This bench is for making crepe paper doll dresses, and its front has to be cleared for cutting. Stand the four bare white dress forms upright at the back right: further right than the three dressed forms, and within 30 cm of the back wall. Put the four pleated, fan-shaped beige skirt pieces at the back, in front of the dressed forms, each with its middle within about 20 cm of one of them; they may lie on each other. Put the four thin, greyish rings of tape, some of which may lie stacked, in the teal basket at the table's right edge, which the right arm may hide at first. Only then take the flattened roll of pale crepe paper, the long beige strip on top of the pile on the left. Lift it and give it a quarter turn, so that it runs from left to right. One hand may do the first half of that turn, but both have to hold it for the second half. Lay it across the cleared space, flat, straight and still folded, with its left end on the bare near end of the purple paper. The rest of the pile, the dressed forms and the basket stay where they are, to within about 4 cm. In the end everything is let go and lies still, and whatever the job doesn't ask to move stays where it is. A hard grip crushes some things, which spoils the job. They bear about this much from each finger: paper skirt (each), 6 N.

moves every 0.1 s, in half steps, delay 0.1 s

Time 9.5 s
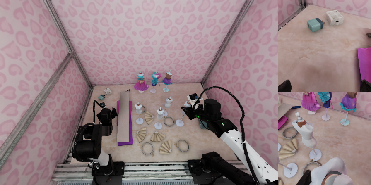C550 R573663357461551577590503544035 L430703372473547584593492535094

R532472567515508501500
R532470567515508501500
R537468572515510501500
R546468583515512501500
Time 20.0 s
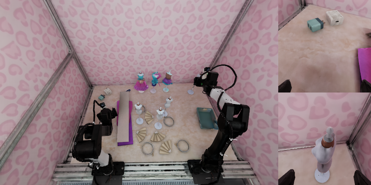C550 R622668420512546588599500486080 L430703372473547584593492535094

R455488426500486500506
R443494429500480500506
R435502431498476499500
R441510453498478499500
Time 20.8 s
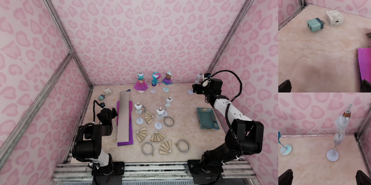C550 R609664399499545589600502500085 L430703372473547584593492535094

R438502451499476497500
R437514444496476498500
R428524430494472499500
R441522446494476499500
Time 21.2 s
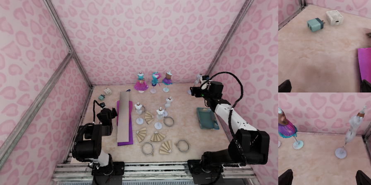C550 R601661391490543590599501510085 L430703372473547584593492535094

R441516446495476497500
R437520444495476497500
R427526429492472498500
R443524445492478498500
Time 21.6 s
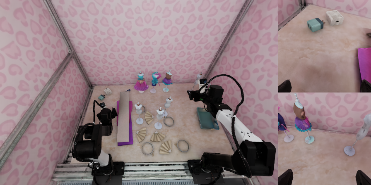C550 R592660383481543589598501520085 L430703372473547584593492535094

R445522446494478499500
R441526441492476498500
R430532427490472497500
R444526443492478498500
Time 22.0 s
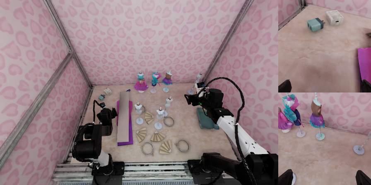C550 R584658374473542587595501530085 L430703372473547584593492535094

R446524444492478498500
R443530440490478497500
R434532429490474497500
R449530443490478497500
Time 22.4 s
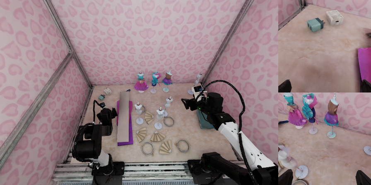C550 R575657365464541583592501540085 L430703372473547584593492535094

R452528445491480495500
R447530442491480495500
R436532429489476494500
R456530447491484495500
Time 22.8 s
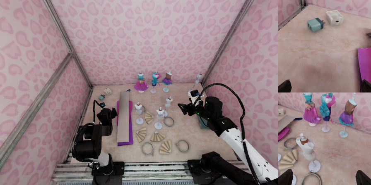C550 R566656356453541578586501551085 L430703372473547584593492535094

R461530450491486495500
R457534448489486494500
R444534434489482494500
R460530452491486495500
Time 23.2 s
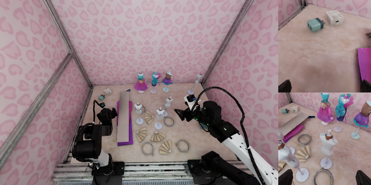C550 R558655346445541573580500560085 L430703372473547584593492535094

R470530459491490495500
R473532465489494494500
R468532463490492493500
R470530466492492494500
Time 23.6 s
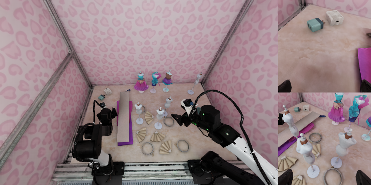C550 R551654338439542568575500567085 L430703372473547584593492535094

R481528476494496494500
R485526481494498494500
R492528489494500494500
R491528491494500494500
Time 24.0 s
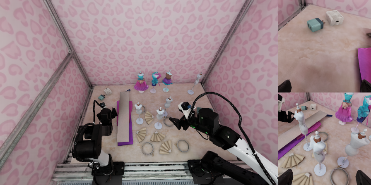C550 R549654335438542566573500568085 L430703372473547584593492535094

R491526491494500494500
R487526486494496494500
R487524486494496494500
R488522489496498495500
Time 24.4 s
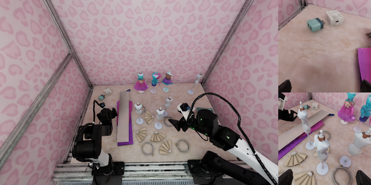C550 R547655334437543565572500570085 L430703372473547584593492535094

R490522493496498495500
R495520497
R498520499
R498520499
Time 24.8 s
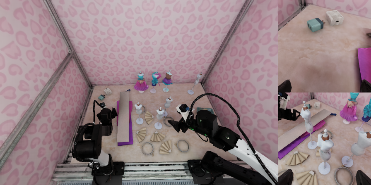C550 R547655332436543564571500570085 L430703372473547584593492535094

R498520499
R497520501
R497520501
R496518500
R498512499
R498506499
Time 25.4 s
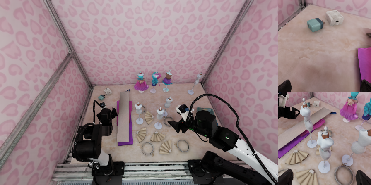C550 R546656332437544564571500570085 L430703372473547584593492535094

hold
hold
hold
hold
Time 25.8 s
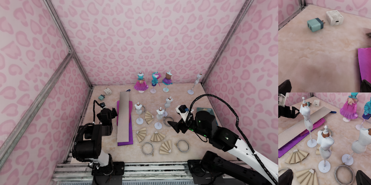C550 R546657332437545564571500570085 L430703372473547584593492535094

R491508509
R483520518
R471536534
R459544546
R454540553506500506500
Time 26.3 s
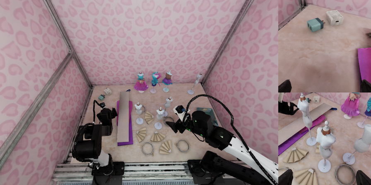C550 R543665335439549562571500570085 L430703372473547584593492535094

R448526556509500509500
R449512557510500510500
R453496554513500514500
R459492548511500513500
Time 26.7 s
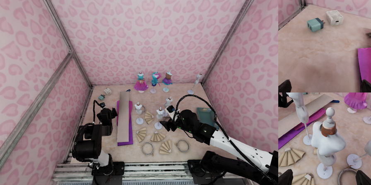C550 R536675342439551561571500571085 L430703372473547584593492535094

R467492541510500510500
R480486530509500509500
R483484527509502509500
R484482526507502508500
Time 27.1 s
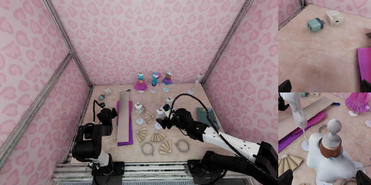C550 R532677346438549562571500571085 L430703372473547584593492535094

R484488526506500506500
R485490524506500506500
R484484526505500507500
R484480526507500508500
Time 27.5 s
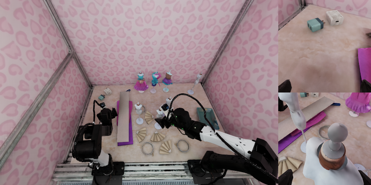C550 R530679348439549562571500571085 L430703372473547584593492535094

R484480526508500506500
R486474522507500508500
R490470519507500508500
R491468518507500508500
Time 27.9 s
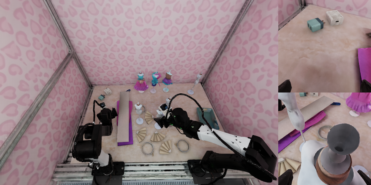C550 R530680349439549562571500570085 L430703372473547584593492535094

R493468517507500508500
R493468517508500506500
R493470517506500506500
R493474512506500506500
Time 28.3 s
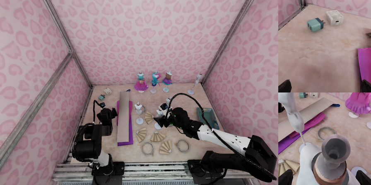C550 R529678350438547563571500570085 L430703372473547584593492535094

R494486506
R497496501
hold
hold
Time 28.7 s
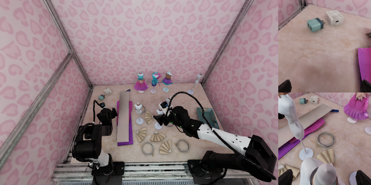C550 R528676351437545564571500570085 L430703372473547584593492535094

hold
R500502500500500500495
R500502500498500499495
R500502500500500500491
R501502498500500500491
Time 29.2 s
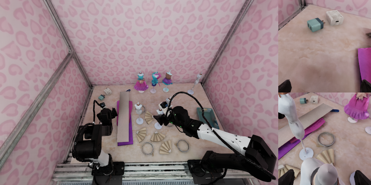C550 R528676351437545563571500570078 L430703372473547584593492535094

R501500498500500500491
R501502498500500500491
R501502498500500500491
R501500498500500500491
